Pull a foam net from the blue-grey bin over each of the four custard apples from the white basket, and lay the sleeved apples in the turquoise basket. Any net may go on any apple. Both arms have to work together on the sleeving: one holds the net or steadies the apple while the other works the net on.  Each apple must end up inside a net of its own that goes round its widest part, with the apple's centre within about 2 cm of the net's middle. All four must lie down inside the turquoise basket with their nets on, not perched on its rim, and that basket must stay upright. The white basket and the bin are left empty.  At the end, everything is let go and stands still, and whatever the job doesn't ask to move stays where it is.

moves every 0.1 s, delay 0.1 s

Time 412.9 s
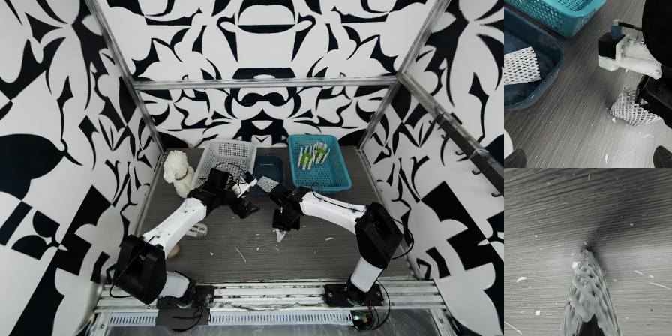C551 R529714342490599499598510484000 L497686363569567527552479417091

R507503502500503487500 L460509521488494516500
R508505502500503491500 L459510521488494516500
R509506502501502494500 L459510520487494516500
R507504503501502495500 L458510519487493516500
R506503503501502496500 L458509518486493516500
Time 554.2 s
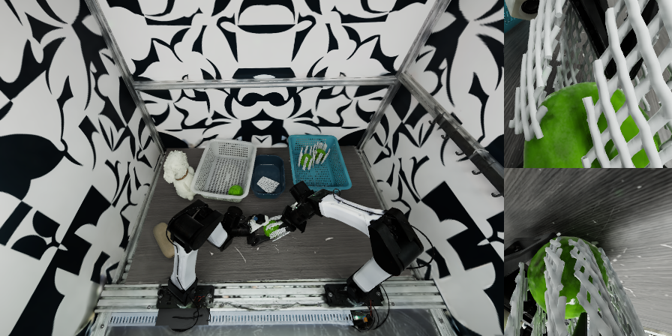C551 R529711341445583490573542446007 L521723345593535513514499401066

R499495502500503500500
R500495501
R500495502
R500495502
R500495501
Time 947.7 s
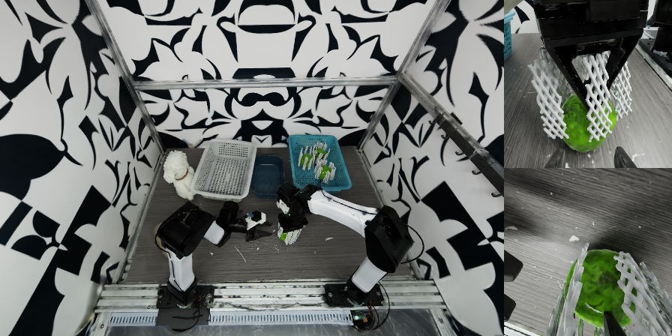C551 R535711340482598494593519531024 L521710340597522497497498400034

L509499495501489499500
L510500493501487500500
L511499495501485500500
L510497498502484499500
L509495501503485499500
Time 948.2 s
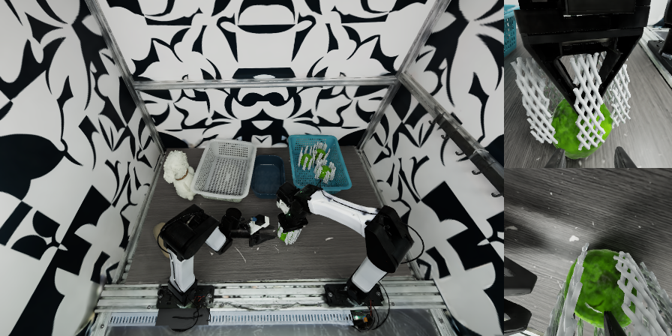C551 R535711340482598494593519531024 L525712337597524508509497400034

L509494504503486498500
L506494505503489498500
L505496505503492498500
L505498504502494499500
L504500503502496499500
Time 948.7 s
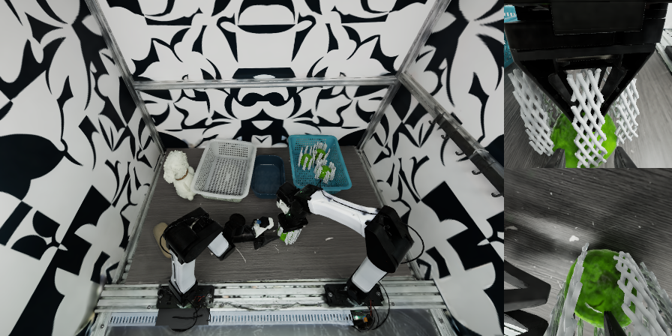C551 R535711340482598494593519531024 L527711338596523517518498402034

L507499502502497499500
L509498503503498499500
L509496503503498498500
L506495502503498498500
L503496502502498499500
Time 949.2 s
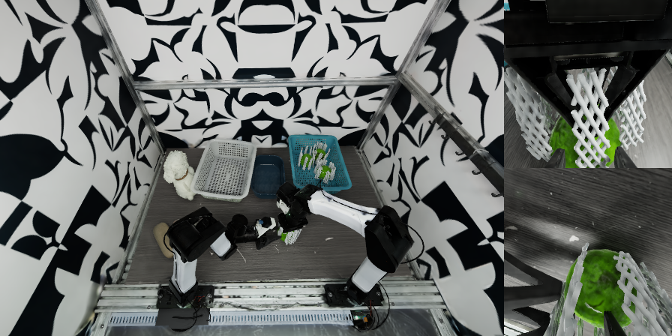C551 R535711340482598494593519531024 L529712338596524517518497402034

L503496501503498499500
L503495501503498499500
L503495501503498499500
L502495501502499498500
L501495501
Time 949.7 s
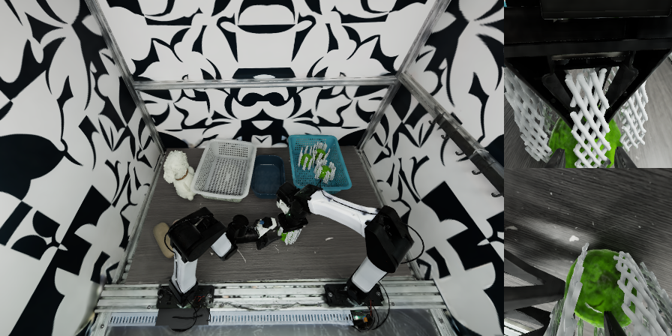C551 R535711340482598494593519531024 L530712338595524519519499402034

L501496501
hold
hold
hold
hold
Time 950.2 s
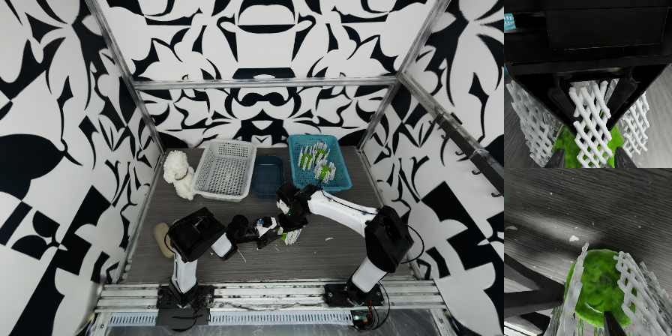C551 R535711340482598494593519531024 L530711339596522519520499402034

L500502499
L500502499
L500502499
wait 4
L501500499500500500495
L502500498500500500495
L502500498500500500491
L501500500500499500491
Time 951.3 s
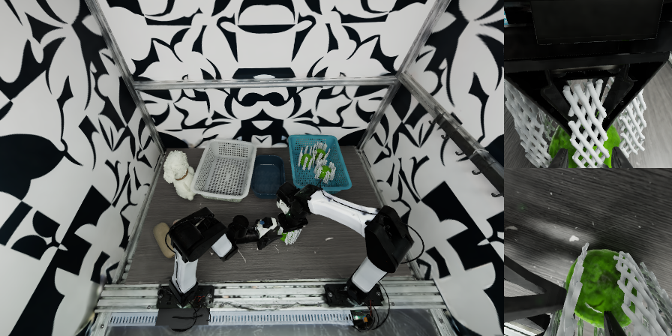C551 R535711340482598494593519531024 L531711338596522518519499402027

L500500501500499500491
L500500502501499500491
L499501501501499501491
L499500501501499501491
L500501501500499501495
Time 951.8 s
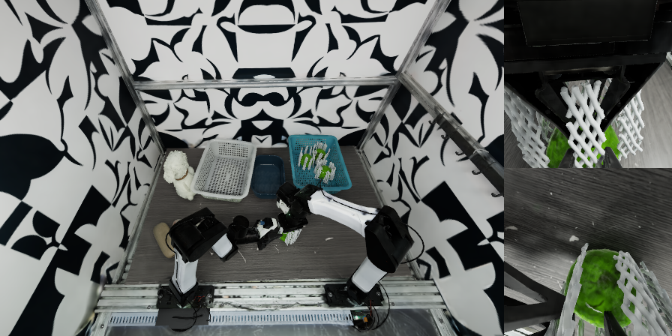C551 R535711340482598494593519531024 L531711338596522519519499402018

L499501501500499501495
L499501501500500500495
L499500500500500500506
hold
hold
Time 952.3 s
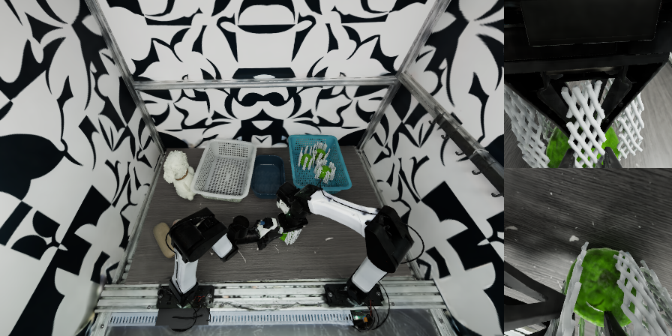C551 R535711340482598494593519531024 L531711338596522519520499402018

L499502500
L499503500
L499505500
L499507500
L498509500
L498510499
L498511499
L498512498
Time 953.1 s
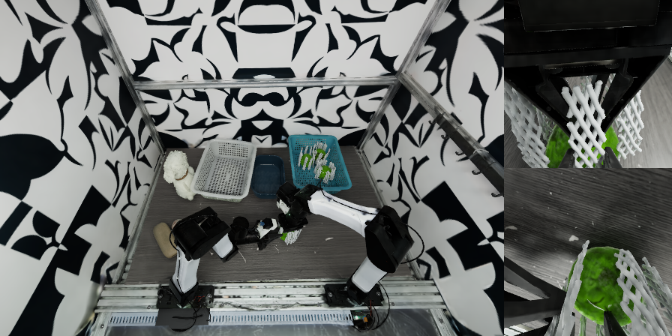C551 R535711340482598494593519531024 L531712338596520520520501402018

L497511498
L497511498498500503500
L497510498497500503500
L497511498497500503500
L497511498497500503500
L497510498497500503500
L497510497497500503500
L498510497497500503500
L498510497498500503500
L497509498498500503500
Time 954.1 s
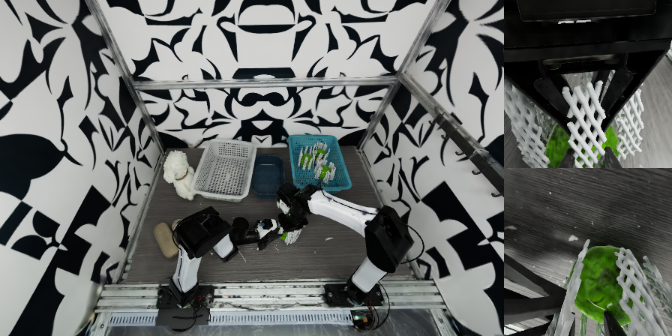C551 R535711340482598494593519531024 L531713338596521520520501402018

L498507499
L499503499
hold
hold
L500498501
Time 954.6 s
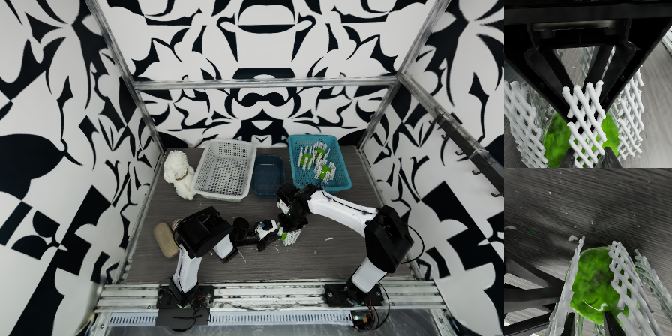C551 R535711340482598494593519531023 L530715337595523519520499402018

L500498501
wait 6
R501497500500500500493
R501493500500500500493
R502489501
R503485502
R504479503
R504475503
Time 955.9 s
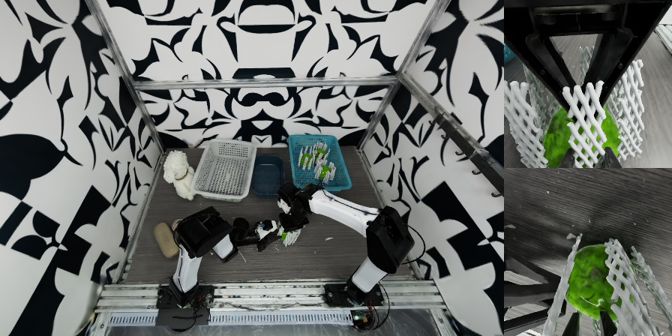C551 R536709340483598494594518529018 L530715337595523519520500402018

R505473503
R507473502
R508476501
R508478500
R507483500500497500500
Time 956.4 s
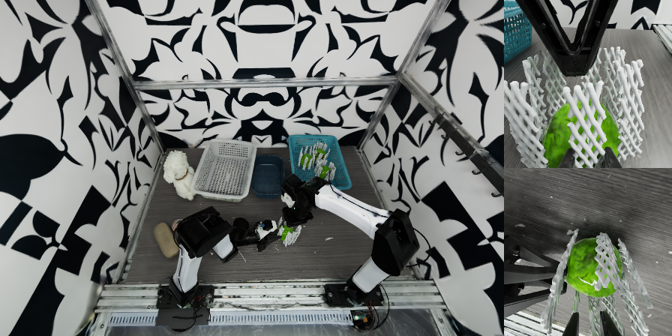C551 R539700342482598495594519528018 L530715337595523519520500402018

R505486500500497500500
R503490500500497500500
R500491501
R499493501
R498493502
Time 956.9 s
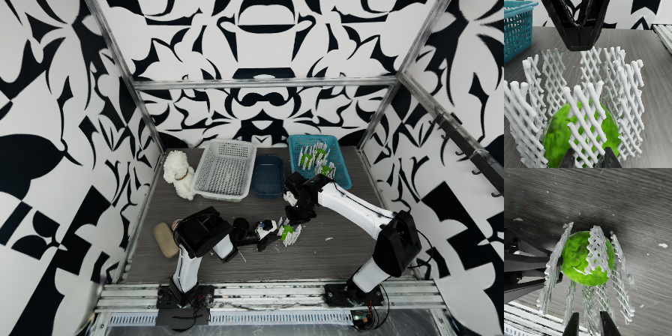C551 R540698341483598494594518529018 L530715337595523519520500402018

R498494502
R498494502
R498495502
R499497501
hold
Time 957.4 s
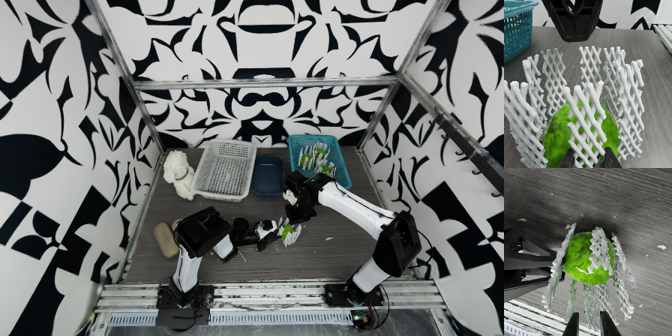C551 R540697342482598495593518530018 L530715337595523519520500402018

hold
hold
hold
R505503500499502501500
R511505500499505501500
R514507500499506500500
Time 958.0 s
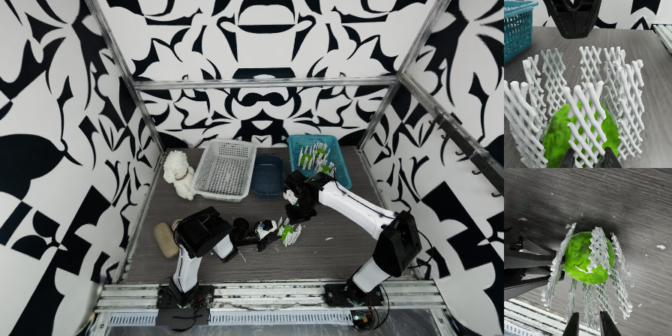C551 R542697343482598495594519528018 L530715337595523519520500402018

R515509497498506499500
R512509496498505500500
R508508497499504500500
R507508497499504500500
R507507497499504500500
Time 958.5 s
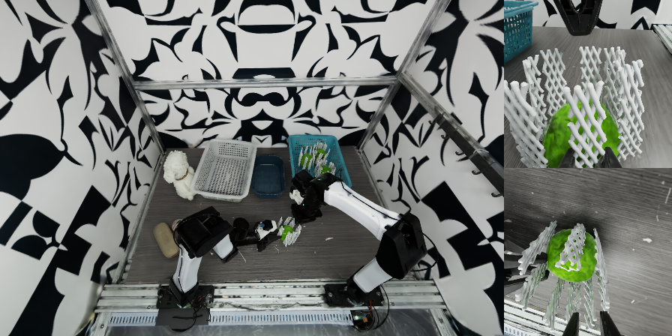C551 R546698343482598495595519524018 L530715337595523519520500402018

R509508497499505500500
R510509497499505500500
R507507497499504500500
R503506497499503500500
R501505497
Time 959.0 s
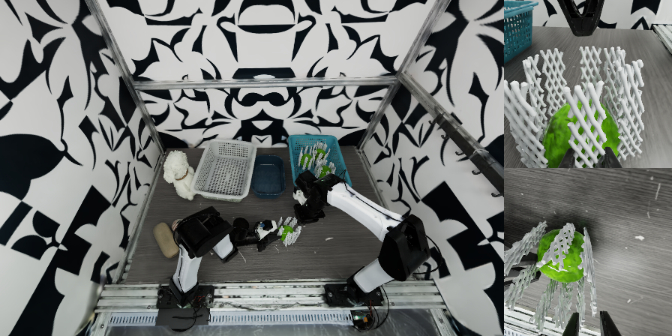C551 R548699343482598495596519521018 L530715337595523519520500402018

R501505497
R501505496
R501505497
R501505497
R500503498
hold
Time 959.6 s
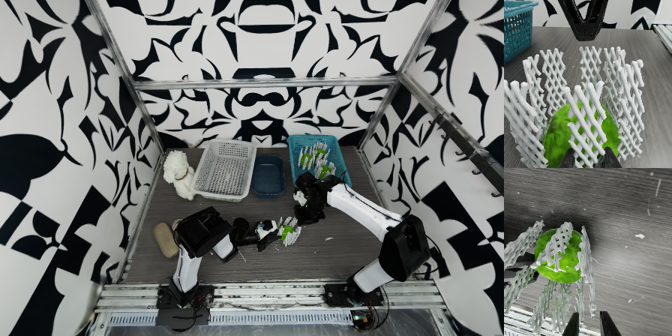C551 R549700342482598494596519519018 L530715337595523519520500402018

hold
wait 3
R500503500
R501506501
R500509501
R499510501
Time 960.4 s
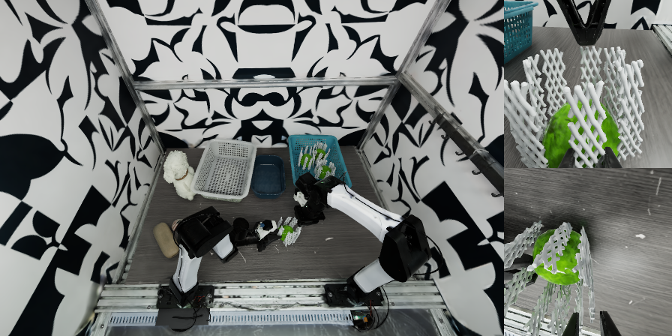C551 R549702342482598494596519518018 L530715337595523519520500402018

R498510502
R497510502
R497511502
R498509502
R498508501
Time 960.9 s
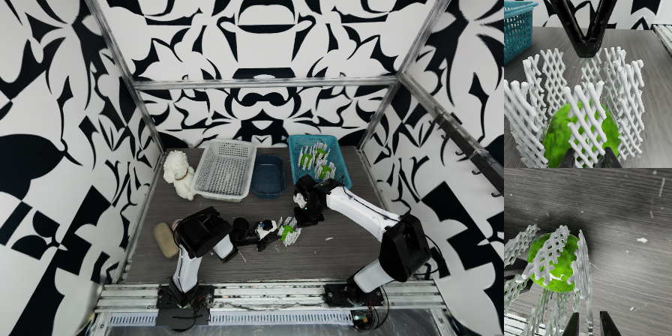C551 R549704342481598495596519518018 L530715337595523519520500402018

R498508501
R499508500
R499507500
R499505500
R499505500
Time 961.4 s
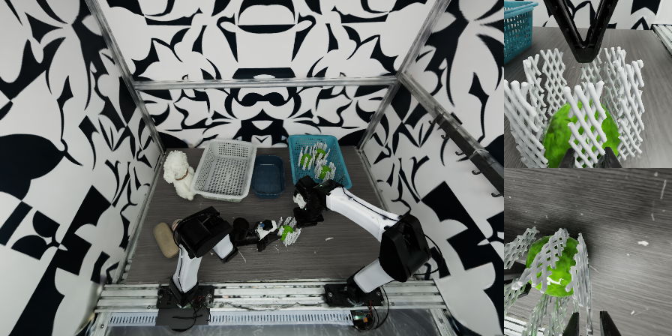C551 R548705342481598496596520518018 L530715337595523519520500402018

R499505500
R499505500
R499505500
R499504500
hold
hold
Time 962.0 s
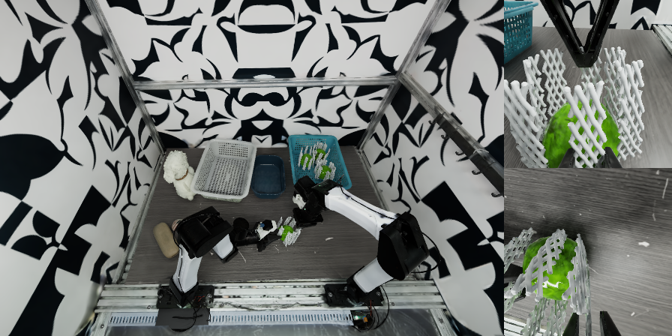C551 R548706342482598494597519518018 L530715337595523519520500402018

R499499500500500500494
R499499500500500500494
R500499500500500500491
R500499500500500500492
R500499500500500500494
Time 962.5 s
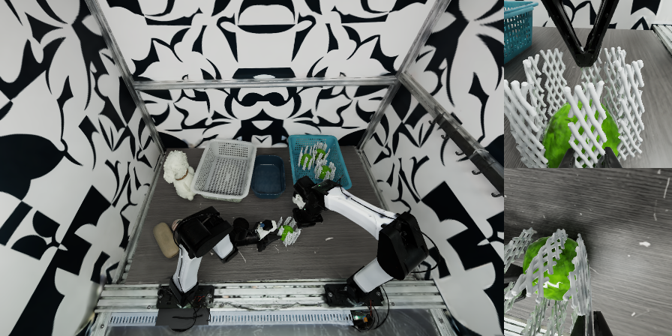C551 R548706342482598494596519518003 L530715337595523519520500402018

hold
hold
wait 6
L500500500500500500516
L500500500500500500516
L500500500500500500510
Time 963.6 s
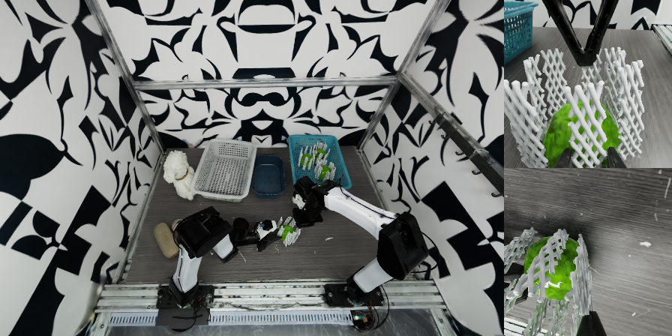C551 R548706342482598494596519518002 L530715338595523519520500402033

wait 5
L494500498
L488498497
R500501500501500496500 L479495494499501503500
R500503500502500493500 L472493494498501506500
R498504499502500492500 L469493492497502510500
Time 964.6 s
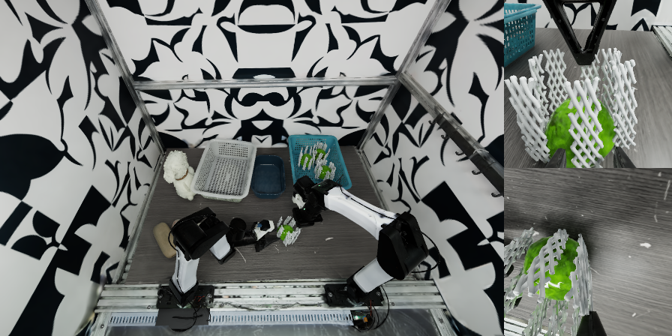C551 R547706343484599496597517519002 L525709338595522522522502402033

R499505498501501492500 L470500489495503513500
R501504498501501493500 L474511487493503514500
R503505498500501493500 L476520485491503515500
R503505498500501493500 L478524485490503515500
R504505498500501493500 L480522486491503513500
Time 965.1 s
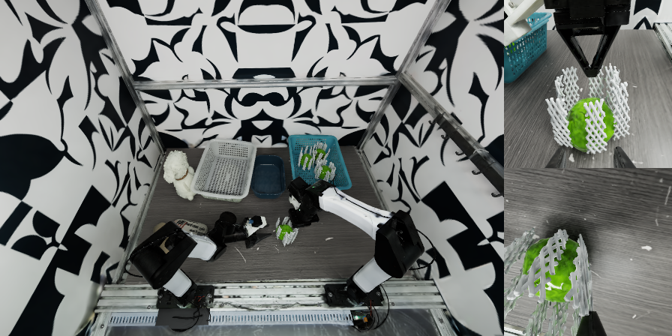C551 R546707343489599498597512520002 L517704337593530522522504403033

R504505497500501494500 L483518488492503511500
R505505497500501494500 L485517488492503510500
R505505497499501495500 L487515489493503509500
R505505497499501495500 L490512491494503507500
R503506497499501494500 L493511492495503505500
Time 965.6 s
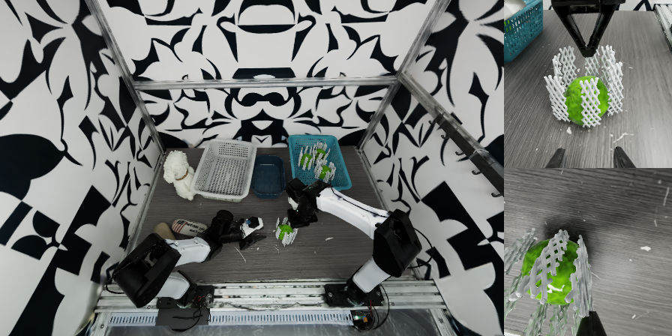C551 R545707343491600499598509520002 L512706335590539521522503402033

R501507496500501492500 L496510494495503503500
R501507496500501493500 L498507495496502502500
R503506497499501495500 L498505496497502501500
R504505497499502496500 L498505496497502501500
R505504498499501497500 L499504497497502501500
